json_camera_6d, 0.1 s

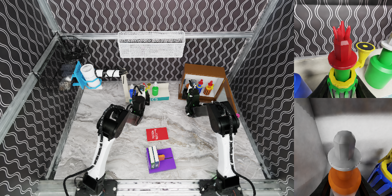R 294 -69 1079, 11 -62 77, 99 9 -7, 43. L -21 -38 1055, 15 -68 72, 99 11 -10, 44. Camera 888, -1 -62 -78
{"right": {"position": [0.294, -0.069, 1.079], "rotation": [0.025, -0.777, -0.630, 0.993, 0.091, -0.072], "gripper": 0.043}, "left": {"position": [-0.021, -0.038, 1.055], "rotation": [0.012, -0.725, -0.689, 0.989, 0.110, -0.099], "gripper": 0.044}}

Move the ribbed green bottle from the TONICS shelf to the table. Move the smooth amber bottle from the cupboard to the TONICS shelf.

{"right": {"position": [0.293, -0.068, 1.068], "rotation": [0.027, -0.776, -0.630, 0.992, 0.097, -0.077], "gripper": 0.035}, "left": {"position": [-0.021, -0.037, 1.043], "rotation": [0.012, -0.725, -0.688, 0.989, 0.111, -0.100], "gripper": 0.035}}
